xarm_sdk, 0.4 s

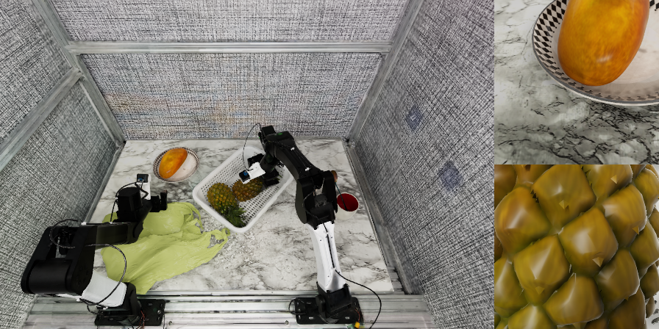R 452 -101 82, 5 34 -94, 84 50 22, 93. L 392 310 77, 88 1 -48, -1 -100 -4, 93. Camera -125 -58 868, 64 0 -77, -1 -100 0
right.set_servo_cartesian([452.5, -101.3, 82.0, 166.7, -14.9, 124.5])
right.set_gripper_position(850)
left.set_servo_cartesian([392.0, 309.9, 77.2, -175.2, -61.4, -5.0])
left.set_gripper_position(850)

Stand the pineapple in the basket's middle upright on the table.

right.set_servo_cartesian([446.5, -98.3, 52.2, 169.8, -14.5, 122.9])
left.set_servo_cartesian([392.0, 309.9, 77.3, -175.2, -61.4, -5.0])
